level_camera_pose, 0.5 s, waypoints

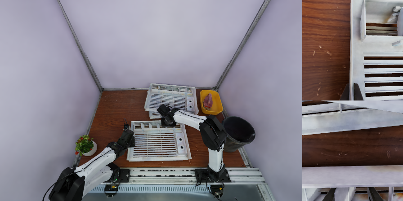R 108 846 448, 0 96 27, 100 -1 2, 42. L -166 850 335, 7 81 58, 100 -9 1, 5. Camera 891, -2 78 63, 100 2 0
R527711362500596527600499502042 L458712334507581558600491501005

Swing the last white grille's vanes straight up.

R530709361500596527600500502042 L458712334506581558600491502000
